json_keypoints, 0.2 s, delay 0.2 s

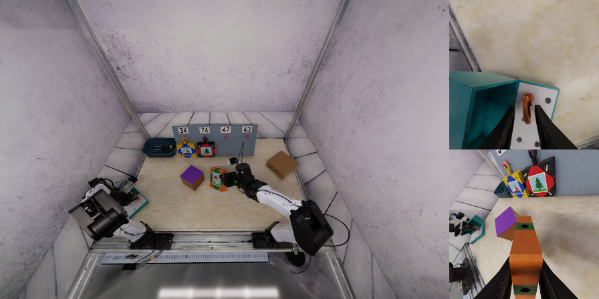R 294 -60 165, 54 66 -52, 44 -75 -50, 30. L 217 470 68, 38 -12 -92, -40 -91 -5, 29. Camera -142 -67 893, 66 0 -75, 0 -100 0
{"right": {"points": [228.6, -139.6, 226.5, 282.5, -41.3, 177.1, 304.6, -78.5, 152.2]}, "left": {"points": [171.8, 484.5, 178.1, 207.0, 448.0, 66.7, 226.7, 492.6, 69.0]}}

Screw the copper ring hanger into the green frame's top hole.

{"right": {"points": [228.6, -139.5, 226.6, 289.2, -52.4, 169.6, 298.0, -67.4, 159.6]}, "left": {"points": [176.1, 481.1, 163.5, 210.3, 443.3, 52.2, 229.4, 487.3, 53.5]}}
